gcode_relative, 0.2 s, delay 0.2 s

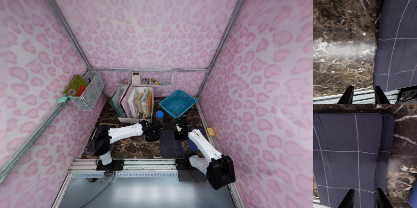R 179 -233 88, 13 15 -98, 5 -99 -14, 31. L 162 -41 94, 0 -22 -97, 9 -97 22, 30. Camera -120 -58 884, 64 0 -76, -1 -100 -1

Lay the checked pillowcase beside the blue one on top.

T1 G91 G1 X-0.3 Y-6.3 Z-1.3 A0.0 B-0.3 C0.0 S31.1
T2 G91 G1 X-0.5 Y-7.0 Z-0.9 A-0.4 B-0.1 C0.2 S31.4
